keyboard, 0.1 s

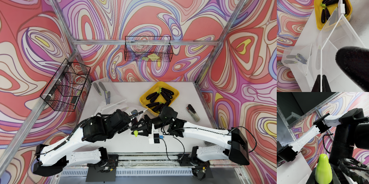R -21 552 212, -94 -4 -35, -15 -85 50, 21. L -78 593 307, 25 66 71, 52 53 -67, 1. Camera 892, 0 77 64, 100 0 0

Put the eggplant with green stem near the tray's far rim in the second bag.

R> a1 f7 w11 e3 x3 L> x1
